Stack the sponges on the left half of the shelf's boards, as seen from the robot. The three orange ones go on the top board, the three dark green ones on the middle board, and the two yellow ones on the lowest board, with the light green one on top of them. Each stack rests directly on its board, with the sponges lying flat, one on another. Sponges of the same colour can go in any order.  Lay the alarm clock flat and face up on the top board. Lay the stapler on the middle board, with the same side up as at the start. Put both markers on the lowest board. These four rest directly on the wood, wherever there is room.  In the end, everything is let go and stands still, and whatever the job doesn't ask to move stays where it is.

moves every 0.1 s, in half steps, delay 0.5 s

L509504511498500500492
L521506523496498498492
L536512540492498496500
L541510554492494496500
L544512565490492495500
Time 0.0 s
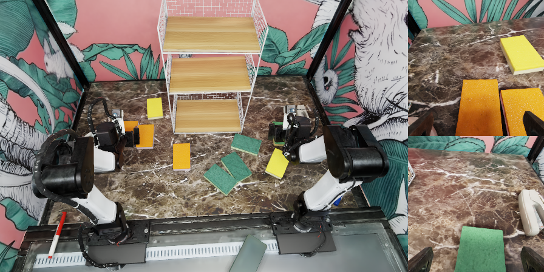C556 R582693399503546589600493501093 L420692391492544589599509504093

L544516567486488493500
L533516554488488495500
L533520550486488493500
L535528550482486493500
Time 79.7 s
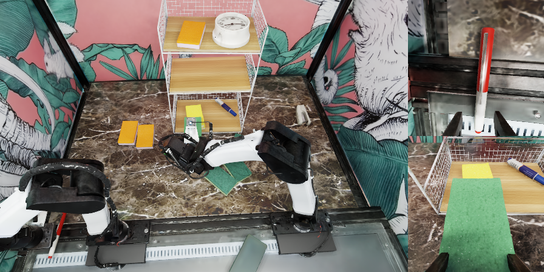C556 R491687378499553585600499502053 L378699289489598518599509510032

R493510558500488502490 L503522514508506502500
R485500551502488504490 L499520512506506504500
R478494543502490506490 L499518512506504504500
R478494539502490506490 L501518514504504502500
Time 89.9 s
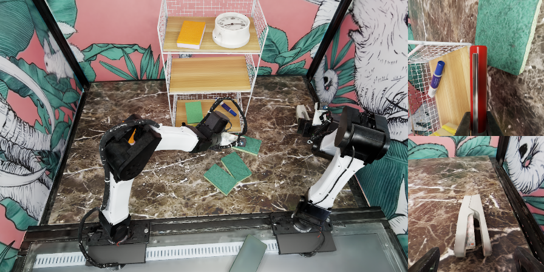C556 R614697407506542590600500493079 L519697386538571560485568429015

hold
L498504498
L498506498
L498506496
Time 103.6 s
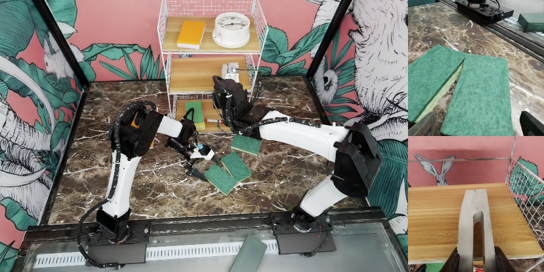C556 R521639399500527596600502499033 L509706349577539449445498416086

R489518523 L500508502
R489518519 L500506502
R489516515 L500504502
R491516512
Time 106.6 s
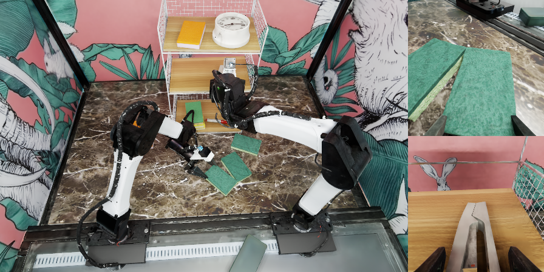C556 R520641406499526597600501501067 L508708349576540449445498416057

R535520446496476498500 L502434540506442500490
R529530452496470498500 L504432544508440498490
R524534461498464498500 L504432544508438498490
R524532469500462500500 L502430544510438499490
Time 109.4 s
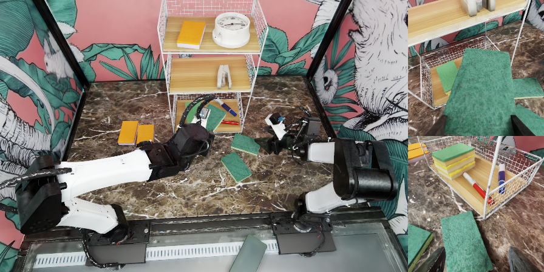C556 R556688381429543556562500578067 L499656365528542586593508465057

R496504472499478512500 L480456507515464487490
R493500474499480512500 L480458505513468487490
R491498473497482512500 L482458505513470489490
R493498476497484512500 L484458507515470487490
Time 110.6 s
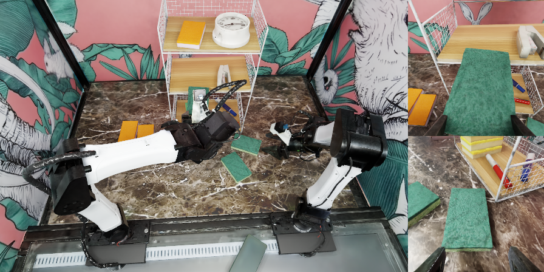C556 R561698378418545536538496592067 L495644371487534593599503512057

R493490490497498510500 L500480500508496492490
R494494494498498506500 L500486502506498494490
R496498498 L500490502
R500500500 L500494500
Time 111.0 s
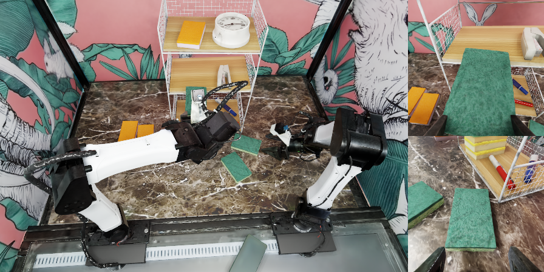C556 R561698377417543534536497593067 L493643371485533593599502515057

hold
hold
hold
hold
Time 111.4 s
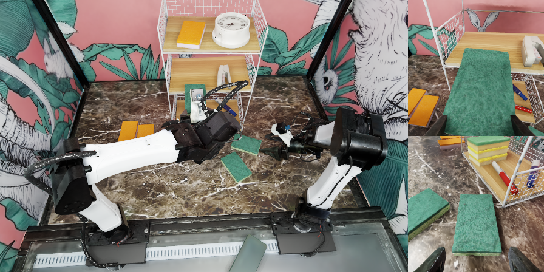C556 R560696376414539533536500593067 L493641371483530594598499518057

hold
R498506502500500498518 L495502510
R496512502500500498518 L493504524
R492518504500500498509 L490510543
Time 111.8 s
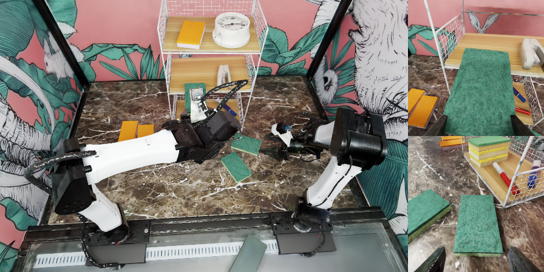C556 R560696376414539532535500594067 L493640371483529594598498518056

R490522503 L487516559496504502490
R486528503 L486520575496508502490
R484532501 L491520584496510500490
R488526499 L502520564498512500490
R488526501 L510520567498512500490
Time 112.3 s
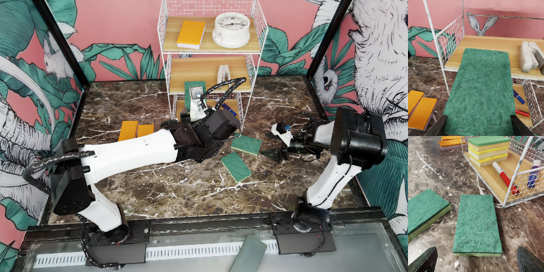C556 R560696376414539533536500593084 L493639373483528594598498518056

R488524501 L514530569496512502490
R486528501 L514536573494512504490
R490524499 L510530565494510502490
R492522502 L515518553498510500490
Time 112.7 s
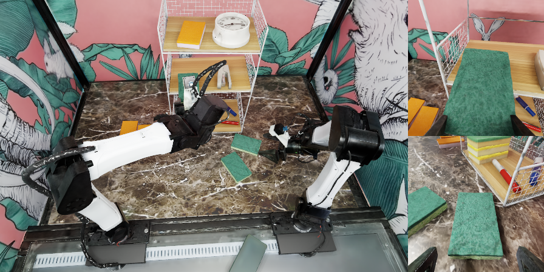C556 R559700377414539533535500594084 L487639384481528594598498520056

R492520502 L520510545500510496490
R490520497 L516510543500510496490
R492520498 L514514541498508496490
R492518498 L514514537498508498490
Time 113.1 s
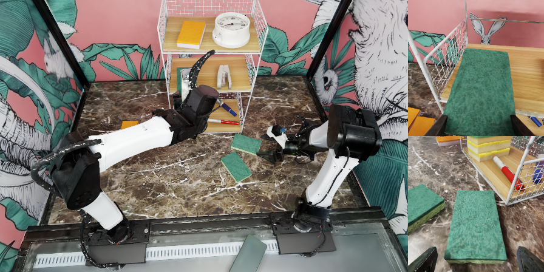C556 R557702378413538532535500594084 L486642393482529594598499519056

R494518498 L516514535498506498490
R494518496 L514514533500506498490
R494520496 L512516533500506498490
R494518496 L512514531500506496490
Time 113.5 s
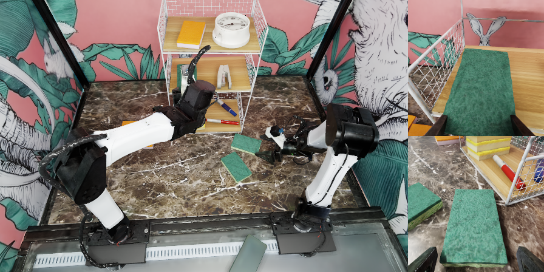C556 R556704379413538533535500594084 L485643398484529594599500517056

R494516494 L513514525498506496490
R494514494 L515512519498506496490
R496512494 L515510517498506498490
R496512494 L513512515
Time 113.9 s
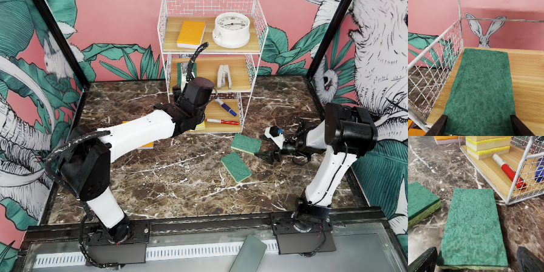C556 R556705379413538533535500594084 L485643401484529594599500517056

R496512494 L513512515
R496510494 L511512513
R498506498 L508506508
L504500504
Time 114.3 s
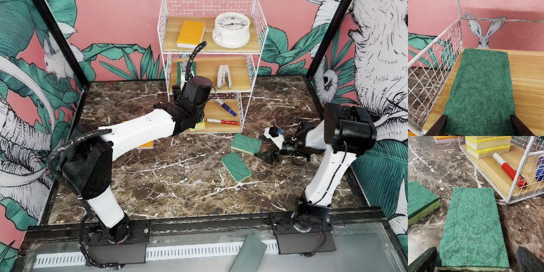C556 R556705379413538533535500594084 L485644403485529594599499516056

hold
hold
hold
hold
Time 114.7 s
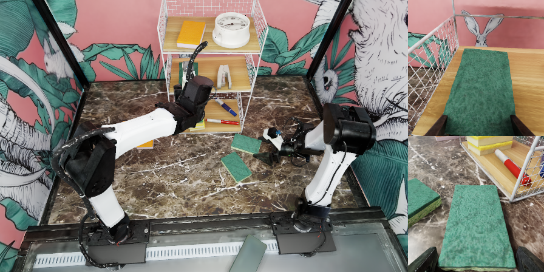C556 R555707378414539533536500593084 L487646404486530594599499514056

R500500498500498502460 L498500500500498500531
R500500498500498502460 L498500500500498500531
R500500498500498502460 L498500500500498500526
R500498500500498502460
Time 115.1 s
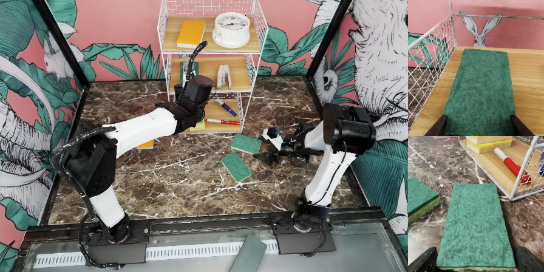C556 R555707378415540533536500593084 L487645405487530595599499514056

R500498500500498502460
R500496502500500502460
R500496502
R500482500 L499498490
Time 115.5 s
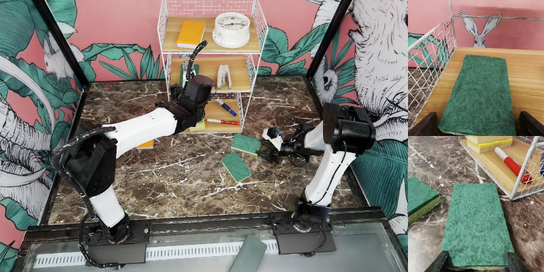C556 R555707378414540533536500593053 L487645405487530595599498514085

R500468500 L501494480
R488446497502506502490 L504488466
R478426497506512502490 L505480454
R462418492508520502490 L497480442
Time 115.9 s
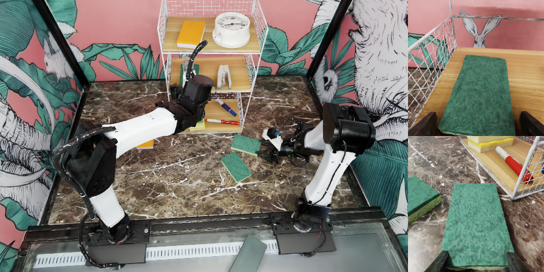C556 R555708378414540532535501593053 L487645405487530595599498514085

R454420493506528500490 L484482433
R464436506506530500490 L475490443
R467434516508536500490 L467514450496498500500
R465430522508542500490 L462532456
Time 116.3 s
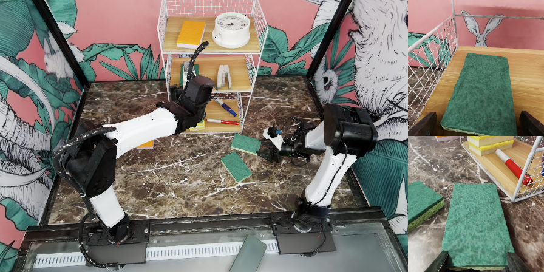C556 R554704377414540532536502593053 L487645404486530594599499515085

R459426516508542500490 L458544456494498502500
R459418518510548503490 L450550459
R463420520510552505490 L448550465498498498500
R475438519508550506490 L454540471
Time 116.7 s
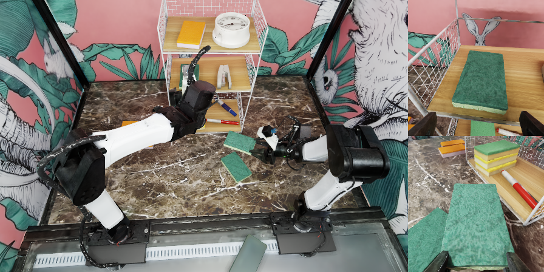C556 R546694372416538538542502591053 L487642396487529595599498514085

R481440521506552506490 L451542479500498496500
R481440519504556506490 L451546481500500494500
R485442519506548506490 L459540482500502494500
R481424525510550509490 L461544482500502494500
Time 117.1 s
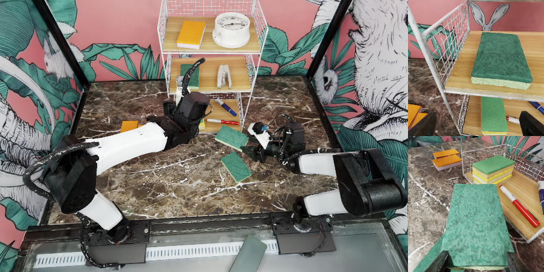C556 R536684370421538548552499586053 L481650390485533593599501515085

R478414529513556511490 L461544484502504494500
R479414525513550511490 L465540486502504494500
R479408525515552515490 L463540486500504496500
R482408529513558515490 L469536488502504494500
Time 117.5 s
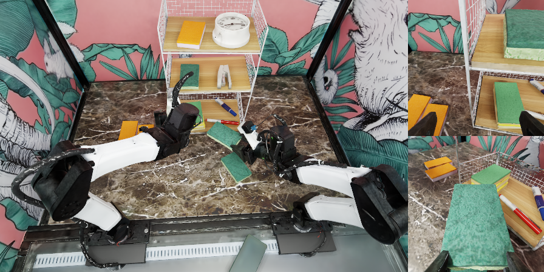C556 R527679367428539558562498578053 L472659387482534592598502518085

R473408523513556515490 L467538486502506494500
R469404520513558515490 L463544484500506496500
R475404525513562517490 L463544486500506496500
R475404523513560517490 L465540488502506496500
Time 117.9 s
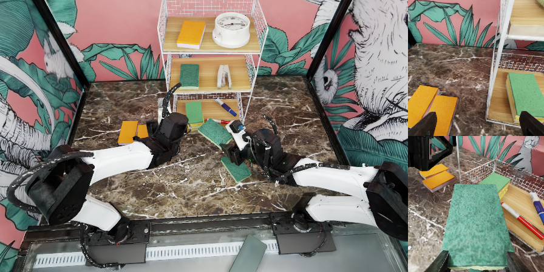C556 R519672365437539567572496569053 L465668385480536591598502520085

R477404523513560517490 L467542488502506496500
R477404523513560517490 L467546488502506496500
R477408523513558517490 L469548488500506498500
R479412523513556517490 L469552488498506498500
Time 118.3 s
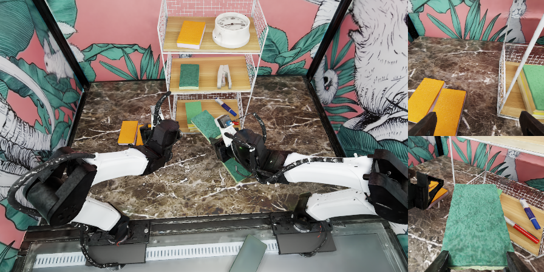C556 R509663365449536578582494556053 L458675384480537591598501521085

R487422521513554515490 L473548488500508498500
R493430518513548513490 L477542489500508498500
R499438514511542511490 L483534489502508498500
R505446510511536511490 L488524493502508498500
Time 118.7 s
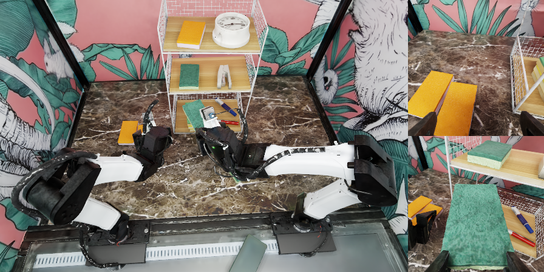C556 R499652366465532588592494539053 L450683382479538590597500523085

R508450508511532511490 L490518493504508498500
R510456507511528511490 L490518491502506498500
R508458504511524511490 L493516490502506498500
R508460504511522511490 L495516490500506498500
